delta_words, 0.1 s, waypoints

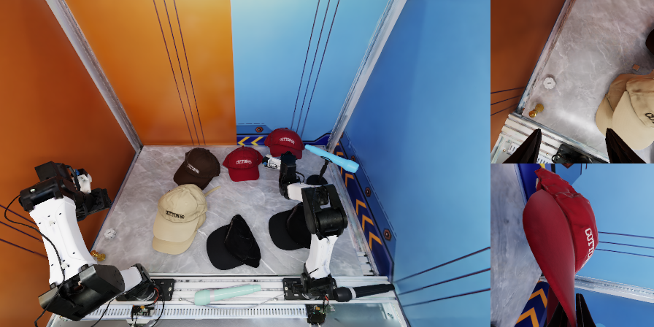R 207 719 672, 22 17 96, -2 -98 18, 6. L -505 624 339, -17 92 36, 91 0 42, 66. Camera 891, 0 76 65, 100 0 0

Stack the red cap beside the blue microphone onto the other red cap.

R left 60 up 40 away 10 tipaway 4 ccw 5 close 6 L right 1 tipaway 0 close 1
